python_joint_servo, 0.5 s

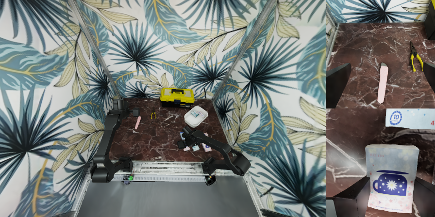R joints 36 80 40 -46 -7 22, 165 -158 29, 0 15 -99, 25 -96 -14, 43. L joints 0 70 74 -44 1 0, 354 302 285, 76 -2 -64, -1 -100 2, 86. Camera -95 40 891, 61 0 -79, 2 -100 1
right.servo_j([0.630, 1.388, 0.701, -0.796, -0.117, 0.387])
right.gripper.move(0.043)
left.servo_j([0.000, 1.222, 1.294, -0.769, 0.020, -0.007])
left.gripper.move(0.086)

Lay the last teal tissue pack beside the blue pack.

right.servo_j([0.631, 1.390, 0.702, -0.794, -0.117, 0.387])
right.gripper.move(0.064)
